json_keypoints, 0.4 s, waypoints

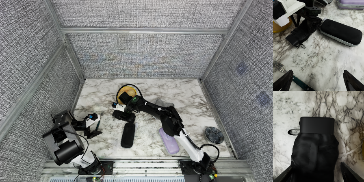R 346 157 27, 11 39 -91, 97 -26 0, 78. L 220 308 105, 27 -74 -61, -94 -35 1, 91. Camera -121 68 877, 64 -1 -77, 0 -100 0
{"right": {"points": [333.1, 110.5, 136.6, 298.7, 170.3, 26.8, 393.7, 144.7, 27.2]}, "left": {"points": [188.0, 396.8, 178.4, 167.8, 288.4, 105.5, 272.1, 326.9, 104.1]}}

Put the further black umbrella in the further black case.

{"right": {"points": [331.4, 113.0, 133.2, 295.8, 171.3, 23.0, 390.8, 145.8, 22.7]}, "left": {"points": [187.5, 396.1, 179.6, 166.5, 287.9, 106.2, 272.2, 326.2, 105.5]}}
